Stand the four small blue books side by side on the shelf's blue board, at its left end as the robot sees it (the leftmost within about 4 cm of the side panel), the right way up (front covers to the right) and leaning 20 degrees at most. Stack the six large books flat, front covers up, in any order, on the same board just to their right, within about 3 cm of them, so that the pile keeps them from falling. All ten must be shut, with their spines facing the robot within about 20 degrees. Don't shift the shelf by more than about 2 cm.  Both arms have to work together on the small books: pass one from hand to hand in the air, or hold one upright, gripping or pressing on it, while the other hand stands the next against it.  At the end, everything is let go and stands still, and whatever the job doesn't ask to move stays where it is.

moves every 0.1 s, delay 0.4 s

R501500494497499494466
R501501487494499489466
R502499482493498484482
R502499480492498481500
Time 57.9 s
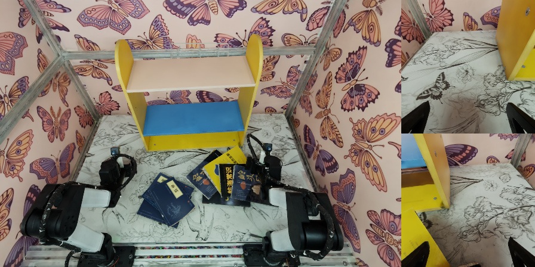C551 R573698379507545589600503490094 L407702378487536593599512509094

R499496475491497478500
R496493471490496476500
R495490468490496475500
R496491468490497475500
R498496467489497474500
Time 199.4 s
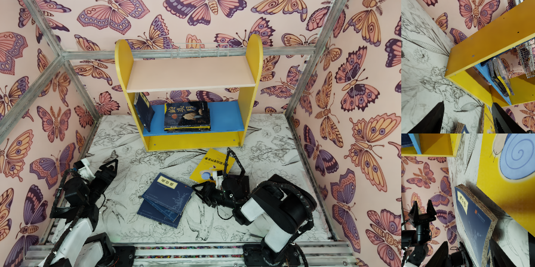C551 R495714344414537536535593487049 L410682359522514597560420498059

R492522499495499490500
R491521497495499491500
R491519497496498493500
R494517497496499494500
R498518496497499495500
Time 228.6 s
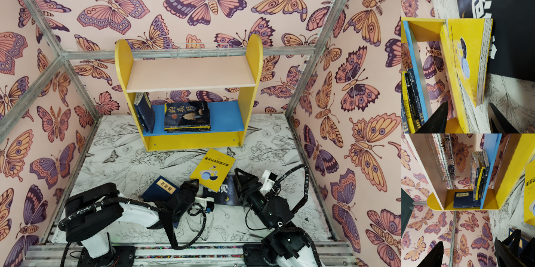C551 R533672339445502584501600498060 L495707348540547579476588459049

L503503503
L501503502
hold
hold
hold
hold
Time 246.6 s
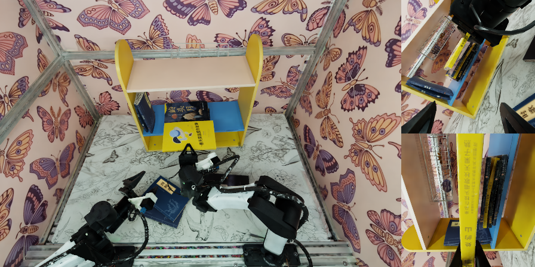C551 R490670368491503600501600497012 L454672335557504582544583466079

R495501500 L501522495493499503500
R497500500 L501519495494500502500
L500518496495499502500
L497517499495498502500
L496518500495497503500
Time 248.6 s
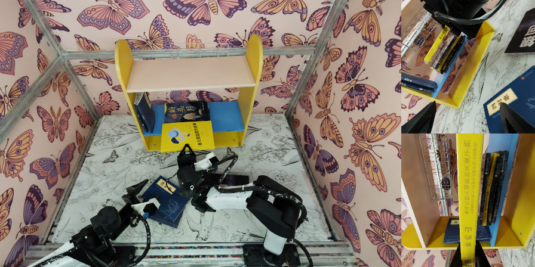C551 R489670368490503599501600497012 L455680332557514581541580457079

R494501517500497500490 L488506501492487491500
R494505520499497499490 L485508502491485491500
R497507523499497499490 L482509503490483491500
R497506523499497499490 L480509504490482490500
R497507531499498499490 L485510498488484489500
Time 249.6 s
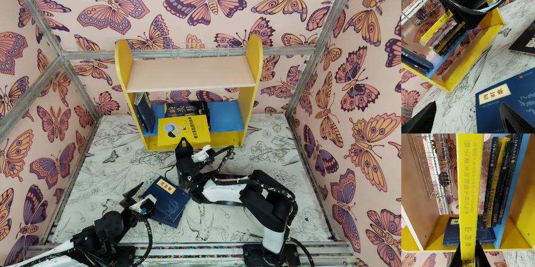C551 R484670380485502599499600498012 L451685330546519587562563453079

R504507538499502500490 L495502492489489490500
R506510536499503500490 L494504491488489490500
R506515527 L495506489488489490500
R506520516499502498490 L494507489488488490500
R505515506 L493507490487487491500
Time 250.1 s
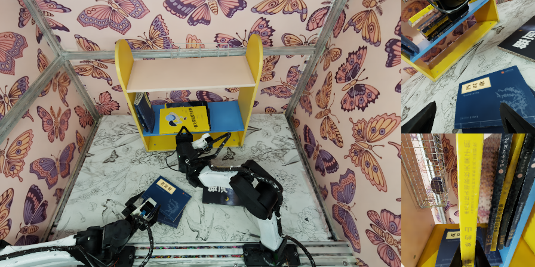C551 R484672395486503599498600497012 L453690325544528586572547448079

R505508504 L492507490487486491500
R506502503501501500530 L491507490487486491500
R506501503501501500530 L490508490487486491500
R509501493501502500522 L489509490488485492500
R512505485499504499500 L490508490488486493500
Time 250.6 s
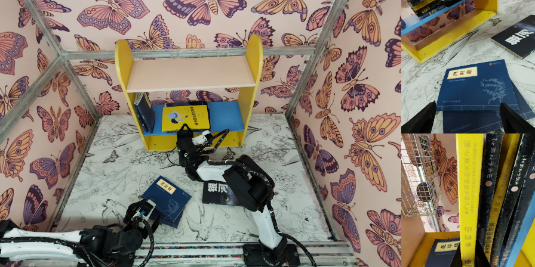C551 R484677401488505599500600495012 L454695319541540582580527447079

R513507482498504498500 L491506491491489496500
R510505479498503498500 L491504493492491496500
R507499479 L492503493494493498500
R506498480500501499500 L494502494495494499500
R506500483 L494502494496495501500
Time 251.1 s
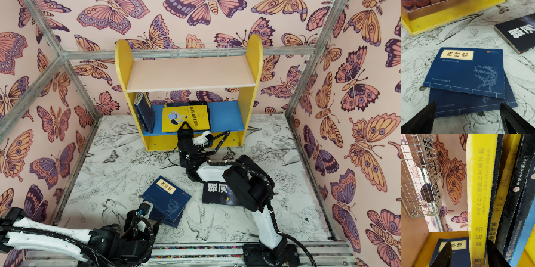C551 R485678399489503599498600497041 L452700314534551579589508456079

R507502485498501498500 L494501496497496502500
R507502487498501498500 L495499496498497503500
R508502490498501498500 L495499496499499504500
R508503492498501498500 L496499494500500506500
R508504494498502497500 L495499495501501507500
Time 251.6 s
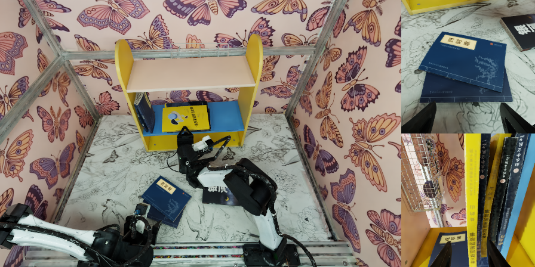C551 R485677394488502599497600498041 L451703311531557576593498463079

R508505494498502497500 L495497498502501507500
R507504494498501498500 L494496500503501506500
R507504494498501498500 L495494501503501506500
R506503496 L495494502503501506500
R503502498 L495494502504501506500
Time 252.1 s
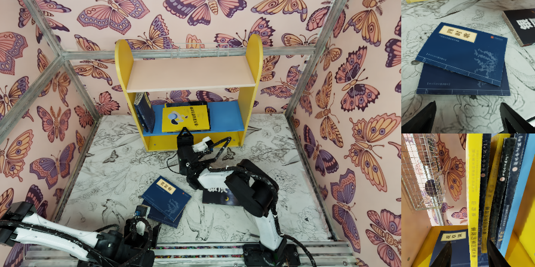C551 R485676392488502599497600498041 L452705309530561574593496465079

R502504499 L495494502504501506500
R501505499 L495495502504501505500
R500505499 L496496503503501504500
R500502500 L497497503503500502500
L498497503503500501500
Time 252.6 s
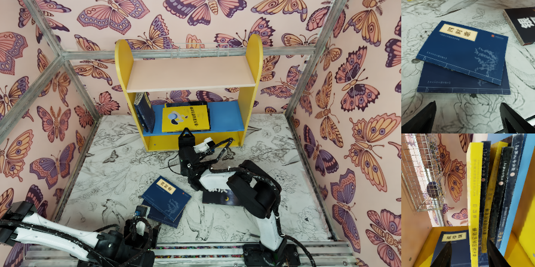C551 R487676391488503599498600497041 L451704309530561573594497465079

L500497502
L501498501
hold
hold
hold
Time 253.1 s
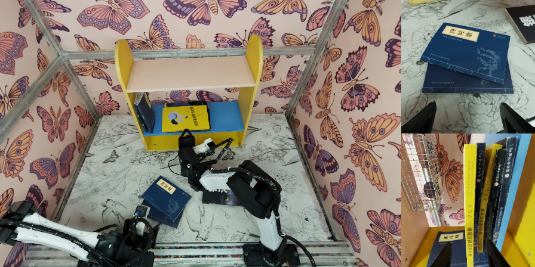C551 R487677391489504599499600496041 L450704309528561574593501464079

hold
R498503501498500499468
R497507501496500499468
R495506501495500499484
R494502502496500499500
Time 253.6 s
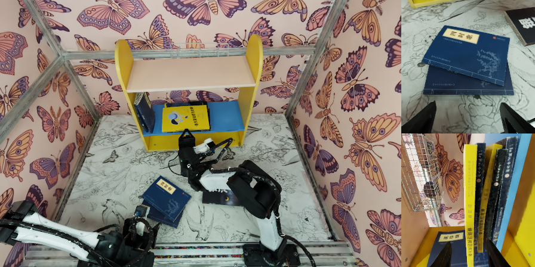C551 R487677391489504599499600496041 L451703309528560575593501464079

R493497502
R492494502499499500500
R494494508
R495494515
R495494521
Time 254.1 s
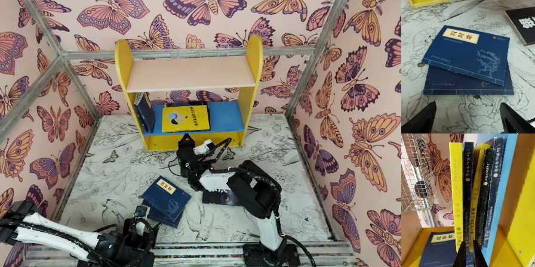C551 R486681390488510599502599490008 L451703309528560575593501464079

R495497524
R497505526
R497513524
R496517521498499497500
R497516517498499497500
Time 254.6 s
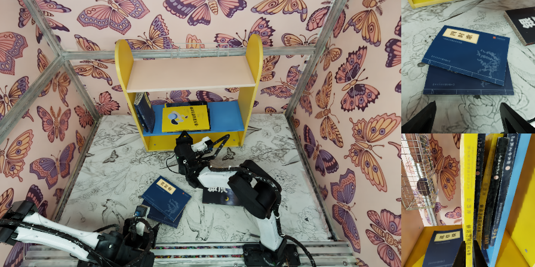C551 R484676393487508599500600492008 L451703309528560575593501464079

R498514516
R499512517
R499511519499501498500
R500511519
R500511517
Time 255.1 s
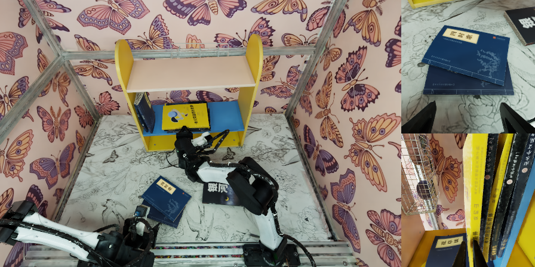C551 R484676398487509599500600491008 L451703309528560575593501464079

R500512514
R500512512
R499512511
R499512511
R499512511
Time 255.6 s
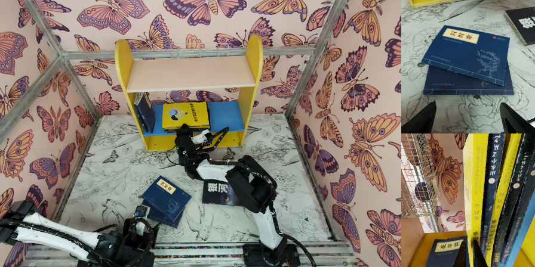C551 R484676400488508599499600491008 L451703309528560575593501464079

R500511509
R500508505
R500505502
R500505500
R500505500
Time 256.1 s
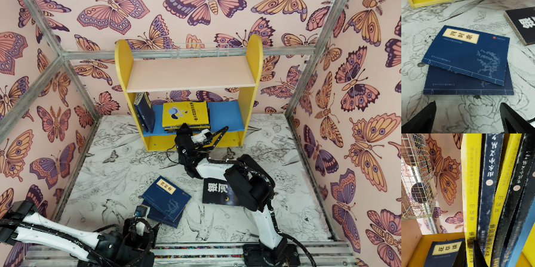C551 R484677403488509599500600491008 L451703309528560575593501464079

R500505500
R500505500
R500505500
R500505500
R500504500
R500504500
R500504500
R500507485498499500500 L502510500499500499500
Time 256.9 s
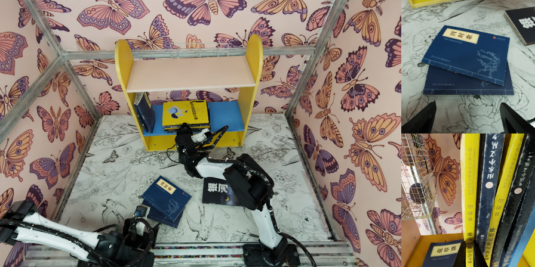C551 R484677403488509599500600491008 L451703309528560575593501464079

R500509470496498500500 L505519500499500498500
R501510459494498501500 L506526500499500497500
R506515450489495497500 L502528500500501499500
R509506449488492498500 L500525501500501500500
R513484457492493502500 L498520501
R519476465491492504500 L502511501
R523484467488490503500 L505505499499501498500
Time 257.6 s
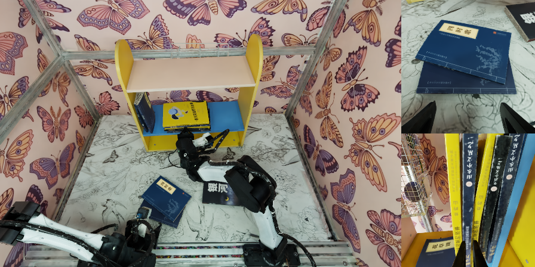C551 R485687395486518597506598483008 L451710309529560575593501464079

R518492474490492502500 L505502499
R522498475488492500500 L503508501
R525501476486491499500 L501514502
R533503471483490498500 L496520503
R535500469483489498500 L493522505500499503500
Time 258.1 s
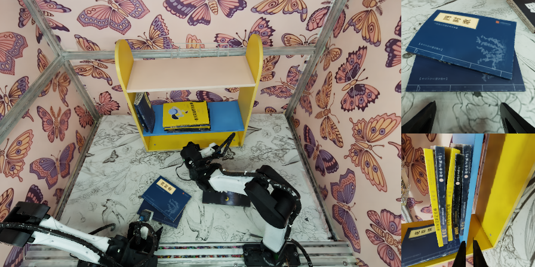C551 R493687381478536591514593467008 L452714309530559575593500463079

R533501467482489498500 L495515504
R532506466481487497500 L499508502
R533508466481487495500 L500503500
R533509465482486495500 L498504501
R530508466483486495500 L496504501
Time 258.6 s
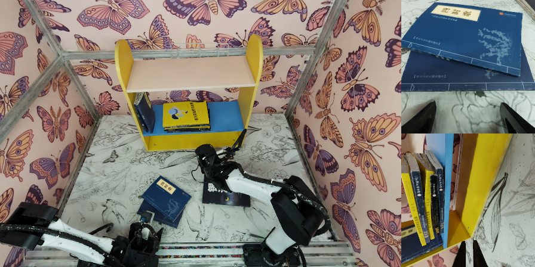C551 R507691372472556578523582449008 L451719310528560575593504463079

R526506468485487496500 L496504501
R521504472488489497500 L496504501
R517498480493492498500 L497503501
R514492487497496500500 L498502500
R512489493500498501500
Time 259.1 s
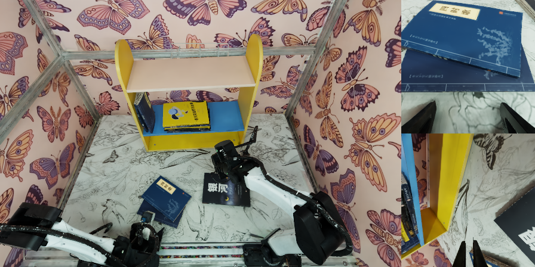C551 R522695362469577556536564432008 L452720310529559575593501463079

R509486497502500501500
R507485499503500502500
R506484500503501502500
R506482502504501502500
R506481502505501502500
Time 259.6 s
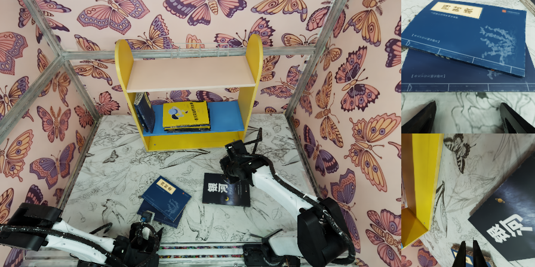C551 R530699357471585544541553426008 L451720310528559575593502463079

R504479504506501502500
R501478505507501503500
R498478505507500503500
R497477506508500503500
R497477506508500503500
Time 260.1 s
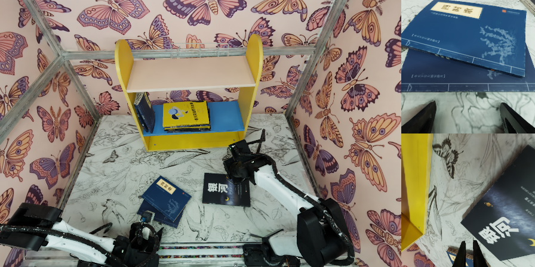C551 R533700355473587541541549423008 L451720310528559575593502463079

R497477506508500503500
R497480506507500503500
R498488504505500502500
R499496502
R499500502
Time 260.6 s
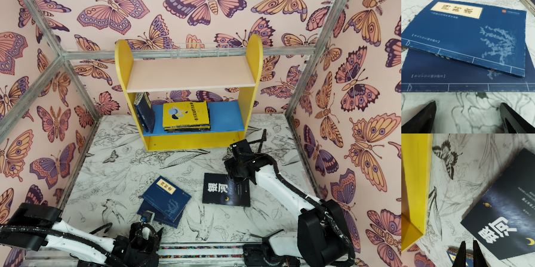C551 R534697355472586543540551424008 L451720310528559575593502463079

hold
hold
hold
hold
R501502499
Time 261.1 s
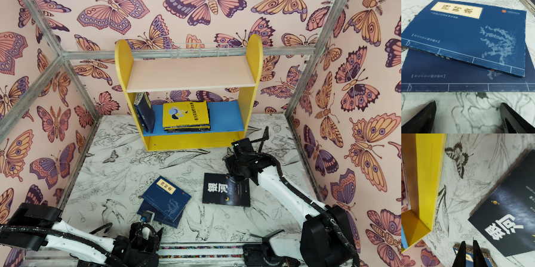C551 R533695356470584546539555426008 L451720310528559575593502463079

R501503498
R501503498
R501503498
R501503498
R501502498
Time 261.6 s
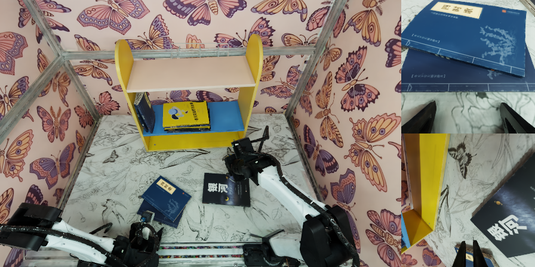C551 R533694357470583547539556427008 L451720310528559575593502463079

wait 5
L504501499500503501500
L508501499500506503500
L511501508500502503500
L514500517500498503500
L515499520
L517499518
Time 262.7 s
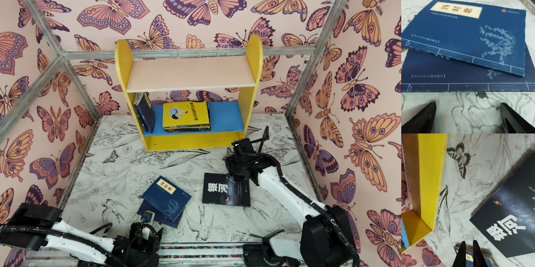C551 R533694357470583547539555426008 L451720310529559575593503462079

L516498516500505501500
L514499517500506502500
L513500519500505502500
L513499520500504501500
L513499521501504501500
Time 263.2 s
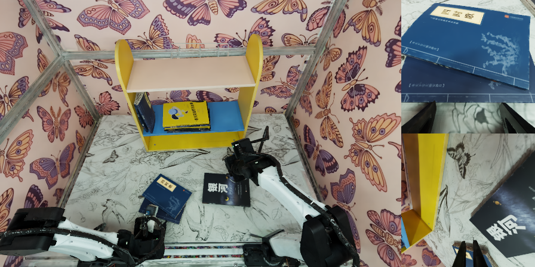C551 R533694357470583547539555426008 L455720317525560576595502468079

L512499521501504501500
L511499521500504501500
L511499522500504501500
L511499522500503501500
L512499522
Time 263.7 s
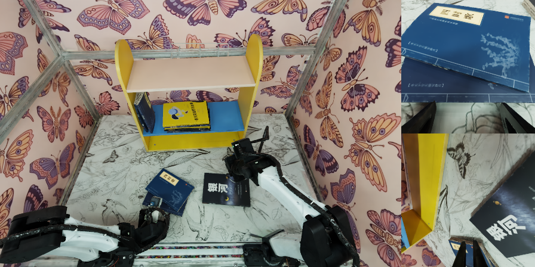C551 R533695357470583547539555426008 L457720326525560576595502468079

L512499522
L511499523
L510499524500502500500
L510500524
L510500524
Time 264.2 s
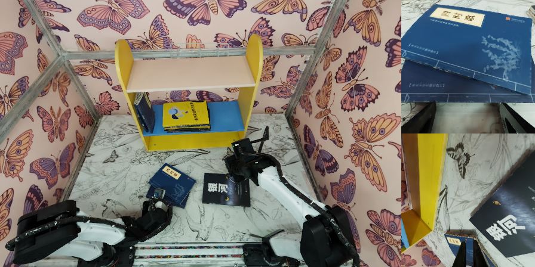C551 R533695357470583547539555426008 L459720334525560576595502467079

L510500524
L510500524500501501500
L509500524
L509500525
L508500526500499500500
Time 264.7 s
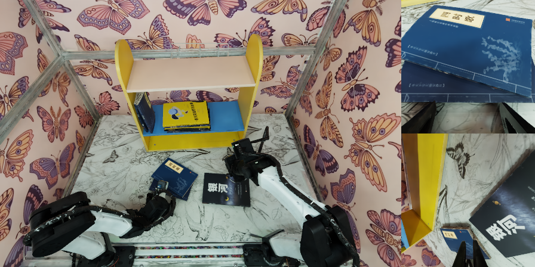C551 R533695357470583547539555426008 L461720343525559576594502467079

L507501526
L507501526
L501501527500495501500
L495502529501490501500
L494502528500484501500
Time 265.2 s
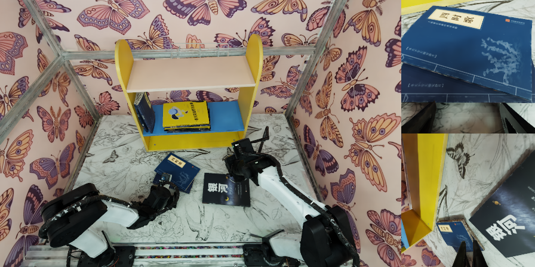C551 R533695357470583547539555426008 L464720351526560576594502467079

L494503527500480500500
L499503525500477501500
L503504524500475502500
L506504521500478503500
L506504516500482503500
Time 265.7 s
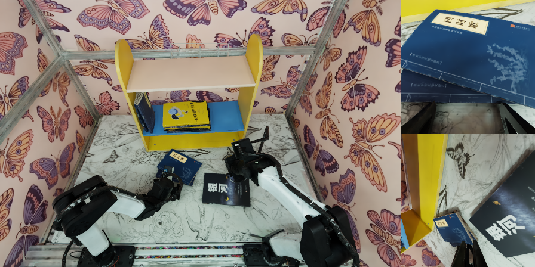C551 R533695357470583547539555426008 L466720360521559578597499474079

L504504512500487503500
L504504510500490503500
L502503508500492503500
L503503507500494503500
L504503507500496503500
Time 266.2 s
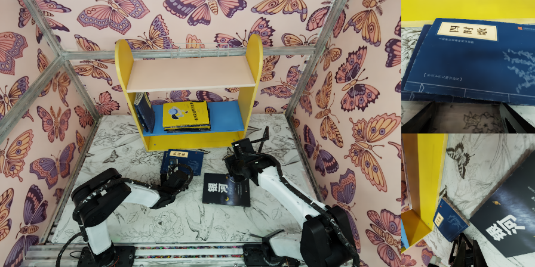C551 R533695357470583547539555426008 L471720367505559580600499495079

L506503508500497503500
L507503508501497502500
L505502508501497502500
L503502509501497501500
L502502508
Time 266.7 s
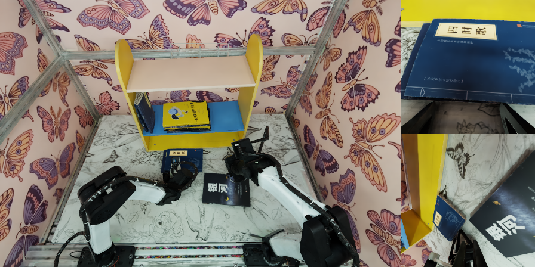C551 R533695357470583547539555426008 L472720369500560580600500499079

L502502507
L503502506
L503502506
L502502504
L501502503
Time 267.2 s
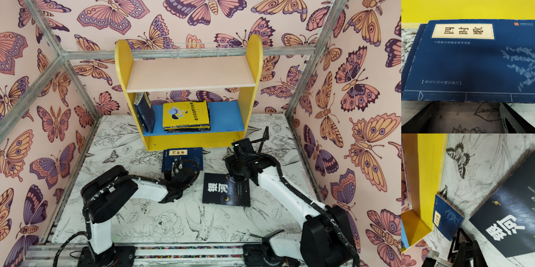C551 R533695357470583547539555426008 L473720370499560580600501500079

L501502503
L500502503
L500501502
L500501502
L500501502
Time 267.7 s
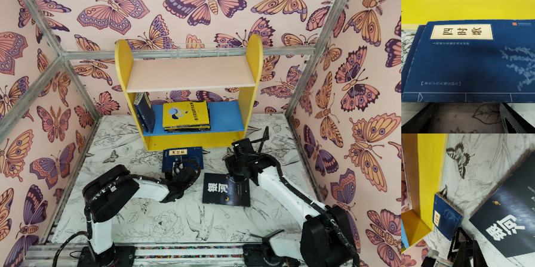C551 R533695357470583547539555426008 L473720371498560580600502502079

L500501502
L500501502
L500501502
L500501502
L500501502
L500501502
L500501502
R488506507498502499540 L502494495500498495500
R476512513495504498540 L503488487500495491500
R468515517494505498540 L504483482500494488500
R462512521495504498528 L502482483500493485466
R462508522497503499518 L502480486502493483466
R461507522497502499505 L502478492503493482482
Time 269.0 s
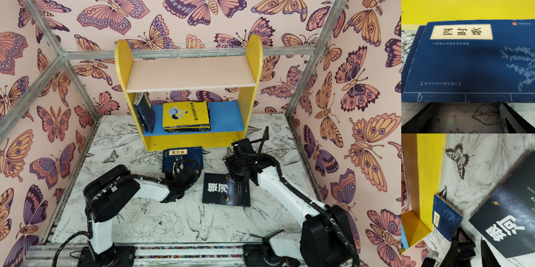C551 R532697357472585544539552424047 L473720371497560580600501503079

R460509520497501499500 L504476496505493481500
R459511519496500498500 L505474497506493481500
R460512518496499498500 L506473499507492480500
R461514517496500497500 L507471501507491477500
R463516516496500497500 L507469502508490474500
